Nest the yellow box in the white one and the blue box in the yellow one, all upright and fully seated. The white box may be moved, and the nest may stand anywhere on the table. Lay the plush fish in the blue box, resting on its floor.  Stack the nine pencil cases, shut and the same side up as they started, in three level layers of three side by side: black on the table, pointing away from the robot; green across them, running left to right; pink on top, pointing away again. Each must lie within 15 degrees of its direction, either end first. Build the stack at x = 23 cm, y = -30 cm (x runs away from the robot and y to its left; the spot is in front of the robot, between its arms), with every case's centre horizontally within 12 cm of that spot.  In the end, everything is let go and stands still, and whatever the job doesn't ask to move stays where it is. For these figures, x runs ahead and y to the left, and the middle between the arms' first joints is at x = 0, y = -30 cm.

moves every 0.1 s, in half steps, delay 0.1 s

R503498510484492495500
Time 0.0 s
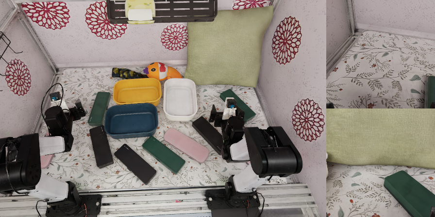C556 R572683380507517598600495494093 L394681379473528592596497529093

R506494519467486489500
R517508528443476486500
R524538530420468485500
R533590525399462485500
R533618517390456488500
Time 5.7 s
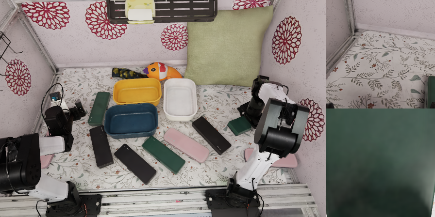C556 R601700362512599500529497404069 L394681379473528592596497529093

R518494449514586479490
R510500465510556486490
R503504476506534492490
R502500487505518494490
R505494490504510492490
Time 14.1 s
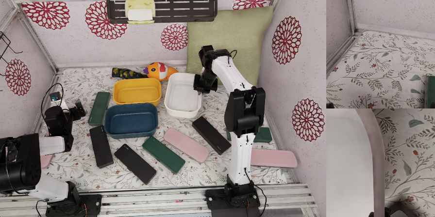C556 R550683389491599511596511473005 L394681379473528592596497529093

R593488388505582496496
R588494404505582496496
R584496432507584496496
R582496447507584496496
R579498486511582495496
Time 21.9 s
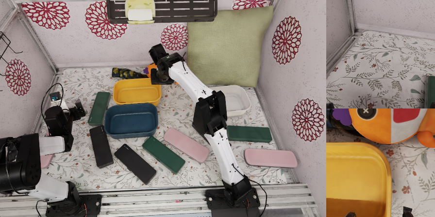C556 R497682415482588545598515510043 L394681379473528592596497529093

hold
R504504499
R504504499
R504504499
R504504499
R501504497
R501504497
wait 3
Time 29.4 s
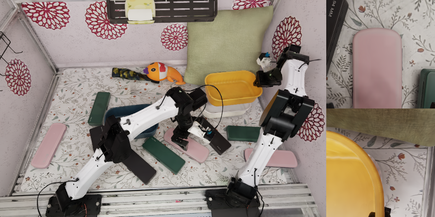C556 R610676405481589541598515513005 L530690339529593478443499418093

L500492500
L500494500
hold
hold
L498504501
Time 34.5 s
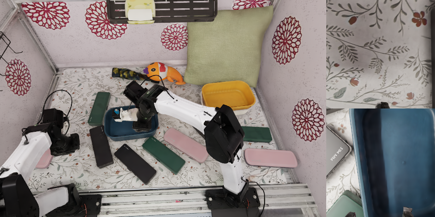C556 R469684351468594507494491599043 L407698331498598521597497526000

R447486479498488507500 L492508494495502506500
R474486489497496505500 L492508496495500506500
R486482494 L492508496
R492482496 L491508497
R494482495 L489508497
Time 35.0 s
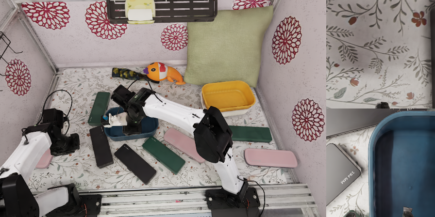C556 R464685349466594505489491599043 L407698331498598521597497525000

R494482495 L489510497
R494482495 L491508499
R494484495 L495508497
R496490495 L497508497
R499496496 L499506496
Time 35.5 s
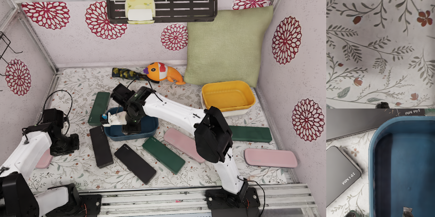C556 R463683349465594504489491599043 L406699331495598519597500526000

L499504498
L501504497
L501504497
L501504497
L501504497
L501502497
hold
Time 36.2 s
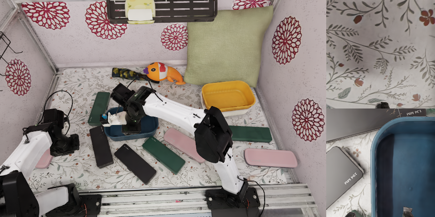C556 R463683348465594504489492599043 L406699331495598519597500526000

hold
hold
R498498501
R496498499
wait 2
R502504499
R503506501
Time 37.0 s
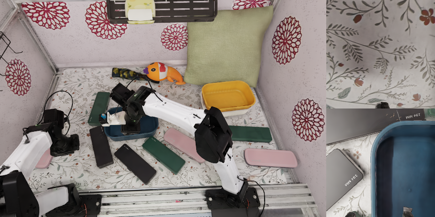C556 R462682348464593504489491599044 L406699331495598518597500526000

R503506501
R503506501
R503506501
R503504501
R503504501
R503506501
R502504499
R503504501
R503504501
R513518502504506484500 L500500500500500500514
R523530501505512469500 L500500500500500500510
R530548501507512456500 L500500500500500500507
R530556501511510453500
R520566504511504467500
R511576507509502482500
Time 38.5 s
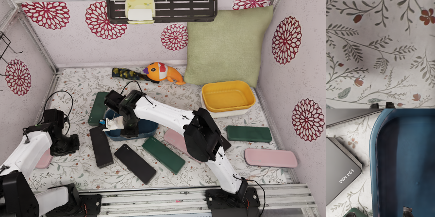C556 R465693348485599507491491599044 L406699331495598518597500526010

R506558506506500494500
R500544506504498499500
R494528506
R493520504503496503500
R498512501501496502460
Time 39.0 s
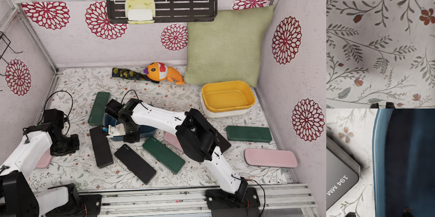C556 R466702348488599508491491599044 L406699331495598518597500526010

R500504500500496500460
R500498500501496502478
R501496496498498501495
R503496495498498501495
R501496496498498501495
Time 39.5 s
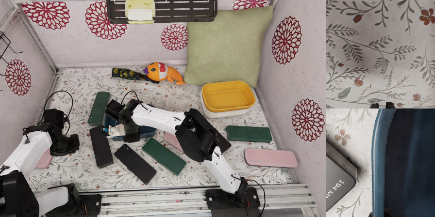C556 R465702349487599509490489599006 L406699331495598518597500526010

R505454494
R508410491499498503495
R519350492500494506495
R534304494502490508496
R565290501504490511496 L503466495497500499500
R599292509506490513496 L503430489
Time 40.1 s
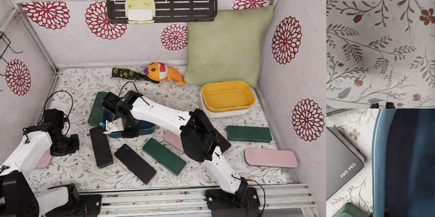C556 R466684348485599508488491599005 L406699331495598518597500526010

R648340517502492508496 L517394486494512502500
R670386523503492501496 L531378484489522505500
R678432529502490499496 L592412486481556500540
R675456530502488499496 L643452487475582493540
R668470534505486503496 L670486489472596492540
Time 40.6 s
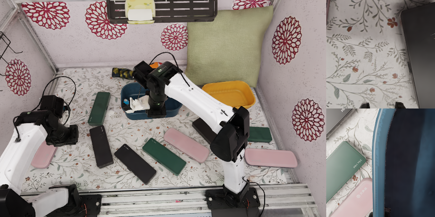C556 R498664356484598507490491599005 L418680333499598518600501500049

R664472535508484504496 L672496493479598492540
R661478534510484505496 L677492510492598488535
R657482535511482507496 L683488523502600485516
R655484546513482507496 L685488524505600482500
R650480558517482507496 L685488522504602480500
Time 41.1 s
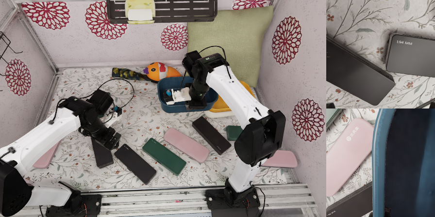C556 R534665365484599506492493599005 L453680334512599505577494436091

R651478556518482505496 L682490515504604478500
R651478550515480502496 L681490511506604477500
R651480548513482500496 L673494497502606479500
R646484547508482500496 L663496485500606479500
R623500533503484501496 L663496485501606477500
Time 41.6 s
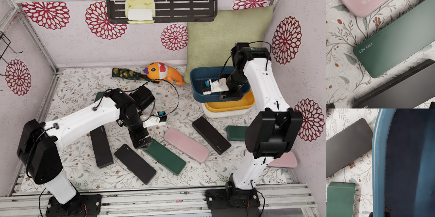C556 R568664378485598513493486599005 L489680336523597496520491402091

R601514523498486501496 L661498486503606476500
R558536511494488500496 L660498488506604473500
R527548506492490500496 L655500486508602470500
R504526501496494499496 L627516484504588478500
R499504498 L603528481498576486500
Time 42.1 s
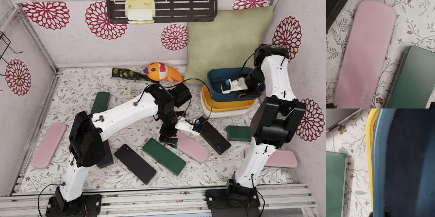C556 R582672381485599507491492599005 L522680338534593486458502409091

R499486496502500499496 L560544490496544499500
R496478495 L525554501494518508500
R496478495 L496542495491504511500
R496478495 L496520495494502506500
R496478495 L498508494495502504500
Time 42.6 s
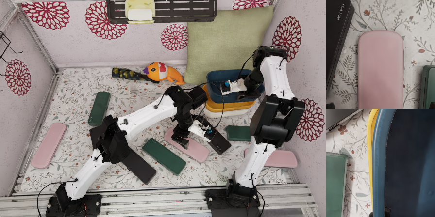C556 R582673381485599507492492599005 L531687339531593481443502418091

R496478495 L501506496
R496480495 L499510496
R496486495 L498516494495500504500
R496490495 L498514494495500504500
R499490496 L498508494
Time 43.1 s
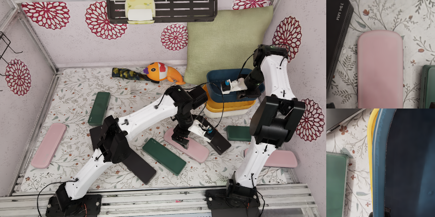C556 R582671381485599506491492599005 L531687339530593480443501418091

R499490498 L499504496
R500492500 L501500497
R500494500
hold
hold
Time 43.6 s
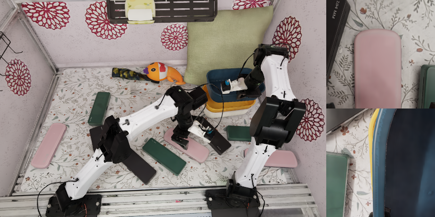C556 R582670381485599508491491599005 L530688339529593479443500418091

hold
hold
L493530511509502510500
L486560521519504519500
L479590534525504528500
L473606542528502531500
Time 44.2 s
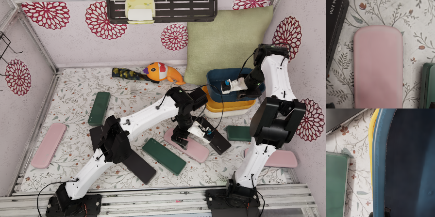C556 R582670381485599508491491599005 L529693340524595482442499418091

L483588534525500520500
L494560529519498507500
L502538520515498500500
L507520517511498495500
L506516513507498496500
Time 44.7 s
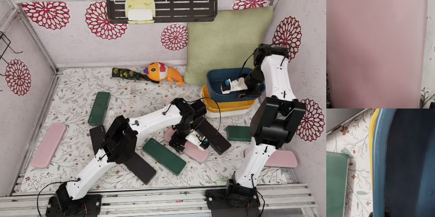C556 R582670381485599508491491599005 L526709342514598487442497418091

L505512511507498496500
L505502509505498496460
L499498504504498499460
L494496500501498502460
L494492500501498502460
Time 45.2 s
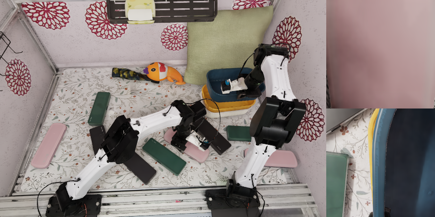C556 R582670381485599508491491599005 L527710343517598488442500418076

L494492500501498502460
L494492500
L493492498
L494492500
L493492498
L493492498
L493492498
L494492500
L494492500
L496492499
L498494501
L499494503
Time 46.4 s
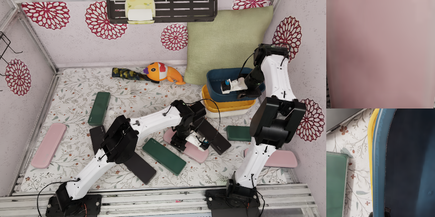C556 R582670381485599508491491599005 L526710342515598487443498418076

L501496504
L503496503
L504496505
L504496505
L504496505
L506496505
L505496503
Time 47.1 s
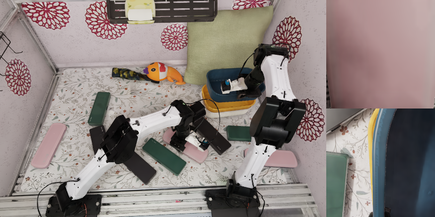C556 R582670381485599508491491599005 L526710342515598488443498418076

L505496503
R503522510504502499496 L505494503
R503546518508502498496 L505492503
R503562518508502498496 L500468500500500500490
R505558522511502496496 L494444495499500503490
R505542522511500496496 L483420507501492502490
